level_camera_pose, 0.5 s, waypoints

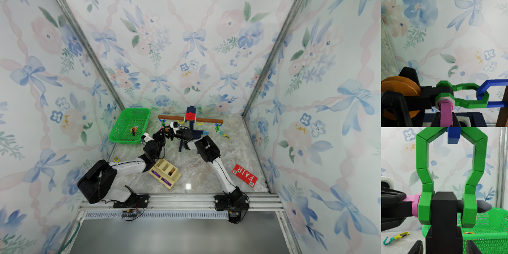R -200 709 543, -95 -31 9, 10 0 100, 41. L -191 662 504, 9 0 100, 4 -100 -1, 9. Camera 898, 0 78 63, 100 0 0
R450677386405469509510500600041 L452666376509500600504400499009

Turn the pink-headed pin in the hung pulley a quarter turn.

R452679386405469509510500600042 L453665377509499600502400499004
